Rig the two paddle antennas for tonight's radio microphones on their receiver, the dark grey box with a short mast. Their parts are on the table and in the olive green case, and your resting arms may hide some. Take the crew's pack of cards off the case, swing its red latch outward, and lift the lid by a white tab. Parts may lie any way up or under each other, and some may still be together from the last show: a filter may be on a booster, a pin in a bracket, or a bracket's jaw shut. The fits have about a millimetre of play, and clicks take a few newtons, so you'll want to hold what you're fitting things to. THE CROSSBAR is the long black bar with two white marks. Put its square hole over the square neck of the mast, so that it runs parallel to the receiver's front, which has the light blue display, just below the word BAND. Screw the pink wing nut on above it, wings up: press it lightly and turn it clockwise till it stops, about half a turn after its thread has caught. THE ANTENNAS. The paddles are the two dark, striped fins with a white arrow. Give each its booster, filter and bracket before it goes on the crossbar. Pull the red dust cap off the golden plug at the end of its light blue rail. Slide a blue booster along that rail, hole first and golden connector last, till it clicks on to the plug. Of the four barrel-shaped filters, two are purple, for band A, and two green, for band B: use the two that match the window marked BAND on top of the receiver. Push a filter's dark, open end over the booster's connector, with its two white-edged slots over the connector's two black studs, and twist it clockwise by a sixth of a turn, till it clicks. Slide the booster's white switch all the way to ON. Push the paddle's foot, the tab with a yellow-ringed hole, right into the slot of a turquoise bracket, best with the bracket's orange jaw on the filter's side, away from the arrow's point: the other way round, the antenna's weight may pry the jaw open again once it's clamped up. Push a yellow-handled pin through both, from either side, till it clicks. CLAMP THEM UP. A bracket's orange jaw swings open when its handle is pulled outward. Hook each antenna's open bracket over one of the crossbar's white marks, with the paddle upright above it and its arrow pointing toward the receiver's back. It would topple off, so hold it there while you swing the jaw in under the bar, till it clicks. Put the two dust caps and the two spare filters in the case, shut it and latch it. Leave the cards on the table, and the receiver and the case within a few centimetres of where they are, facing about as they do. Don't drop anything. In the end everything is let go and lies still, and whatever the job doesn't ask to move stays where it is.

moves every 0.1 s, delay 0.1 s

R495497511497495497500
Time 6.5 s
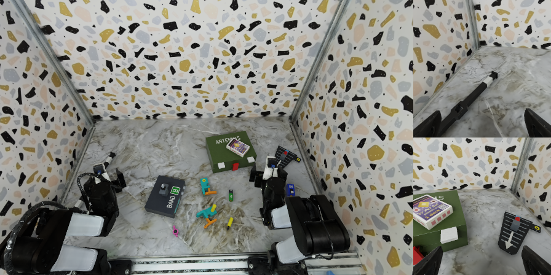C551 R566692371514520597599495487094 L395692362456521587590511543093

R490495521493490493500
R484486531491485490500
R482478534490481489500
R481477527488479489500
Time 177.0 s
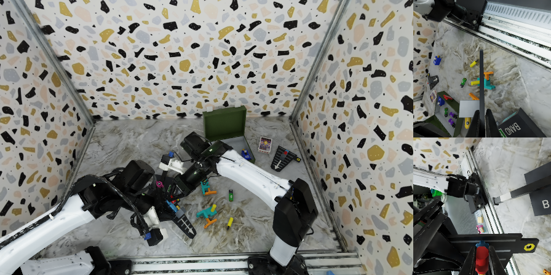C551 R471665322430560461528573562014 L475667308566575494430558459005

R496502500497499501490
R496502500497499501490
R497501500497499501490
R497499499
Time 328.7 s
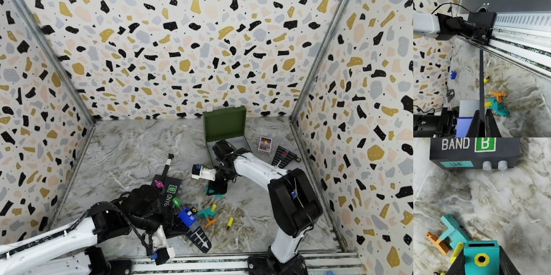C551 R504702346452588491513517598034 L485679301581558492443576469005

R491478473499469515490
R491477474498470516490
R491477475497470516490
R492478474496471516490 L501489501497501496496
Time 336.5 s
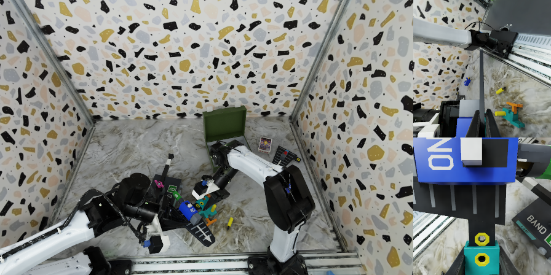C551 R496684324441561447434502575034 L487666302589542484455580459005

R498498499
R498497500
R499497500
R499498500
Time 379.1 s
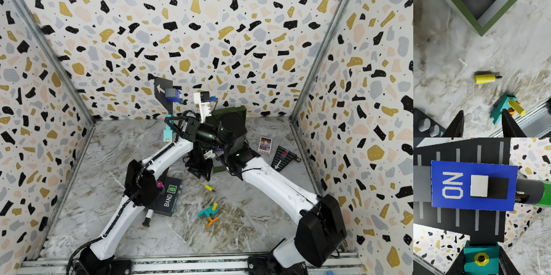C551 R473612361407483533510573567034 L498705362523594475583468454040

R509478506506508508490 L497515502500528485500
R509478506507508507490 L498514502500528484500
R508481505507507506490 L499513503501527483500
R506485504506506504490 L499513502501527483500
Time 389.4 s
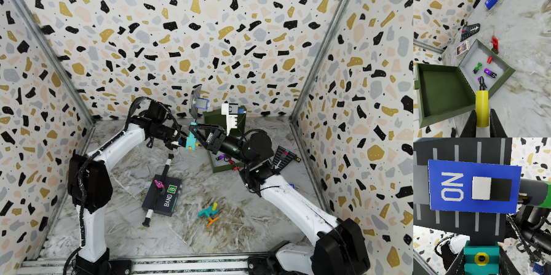C551 R491613355411472536511564576034 L487671387580559512464563431013

R505519534503506499490 L493447522524501485490
R505523540501507498490 L491442523525501484490
R505520540501507498490 L490440523526501484490
R507513538502507499490 L490441521525501485490
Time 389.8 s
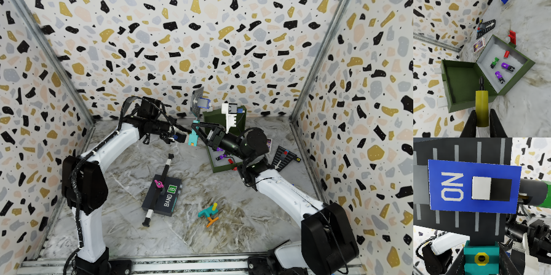C551 R492622365412475541516565574034 L485663393584550522471575441013

R508508538503508500490 L490440518525501485490
R510507538504508500490 L489439516526501486490
R511508538504508500490 L489439513525501486490
R512511538503509500490 L493438509525501487490
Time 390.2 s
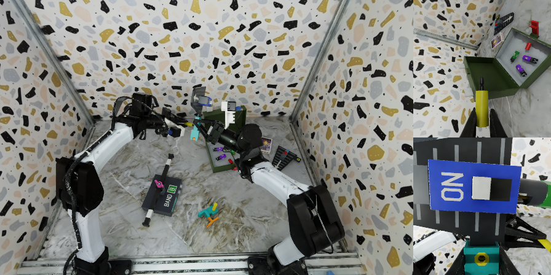C551 R493629377414479547522567571034 L481654399587538531479586453013

R513510534503508501490 L496441505524501488490
R512507529504508501490 L499445501522502489490
R511503525504507501490 L499449500521502490490
R510498520505506501490 L498454499518502491490
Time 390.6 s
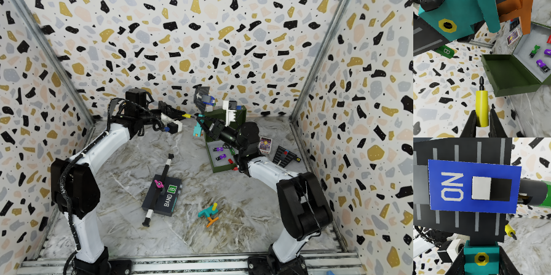C551 R496637387417481552527569567034 L480645401589528537485593466013

R508494514505505501490 L502461496515502492490
R506491509506504501490 L505465494513502493490
R505490506505503501490 L507467493512502494490
R505490505505503501490 L507468493511502495490
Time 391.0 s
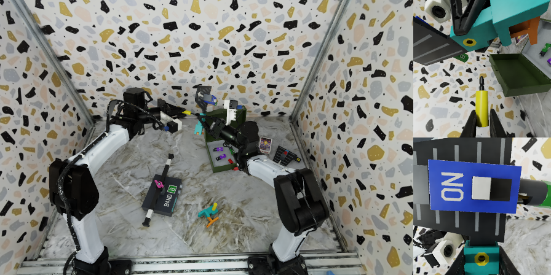C551 R497638390418481554528569567034 L481642402589523539488595471013

R505492505505503500490 L508469493511501495490
R505493505504503500490 L507470493510500495490
R504494505504503500490 L506471494510500495490
R503496504502502500490 L503471497510500495490
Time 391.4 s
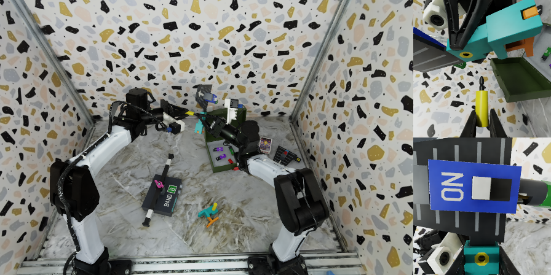C551 R497636391419479554529567568034 L484641400590522538489595472013

R501499502 L500471498510500495490
L498472499510500496490
L498472499510500496490
L497472499510500496490
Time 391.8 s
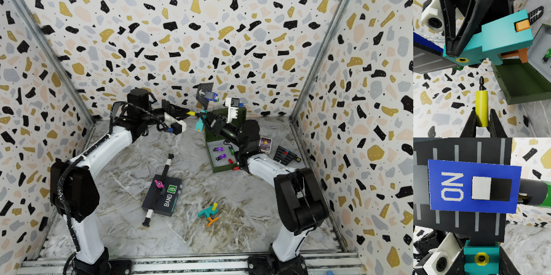C551 R498635391419478555530566569034 L485641399590521538489596473013

L497473499510500496490
L498474499509500496490
L498479500507500497490
L499488500505500498490
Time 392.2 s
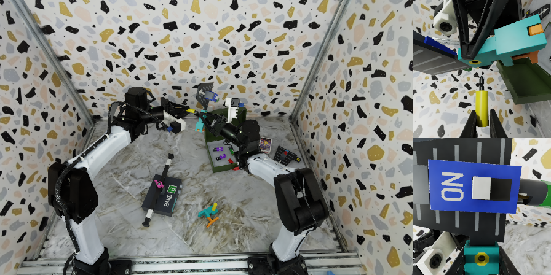C551 R498635391419478555530566569034 L485636399590517539491597478013

L500495501
hold
hold
hold
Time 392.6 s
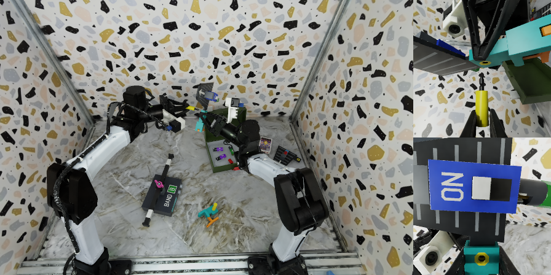C551 R498635391419478555530566569034 L485634399591515540492598482013

hold
L500502497500498500490
L500502494500495500490
L499503493500493501490
L502501493500493501490
L505501495501494500490
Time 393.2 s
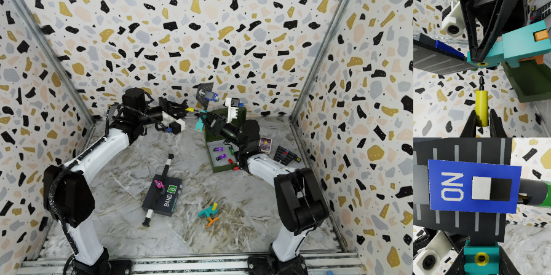C551 R498635391419478555530566569034 L484634397589515542493598481013

L506504497500495500490
L503506500500496501490
L501505503499496501490
L499503503500497501490
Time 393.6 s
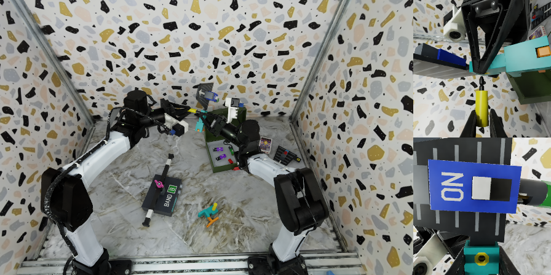C551 R498636391419479555530566569034 L486634395588514545493598482013

L499503502
L500503501
L500503501
L500503500
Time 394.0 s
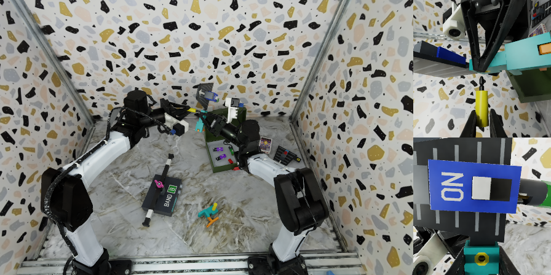C551 R498636391419479555530566569034 L486634396588515546493598482013

L501503500
L500502500
L500500500
hold
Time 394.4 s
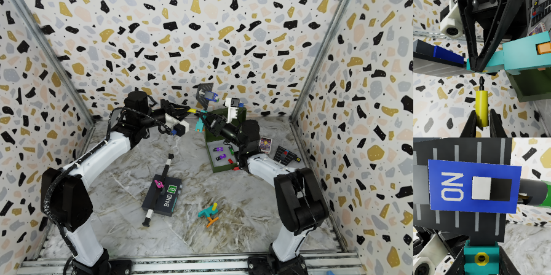C551 R498636391419479555530566569034 L486635396587515547493598481013

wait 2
L501500498
L502500496
L502500496
L502499497
L502499499
L502499500
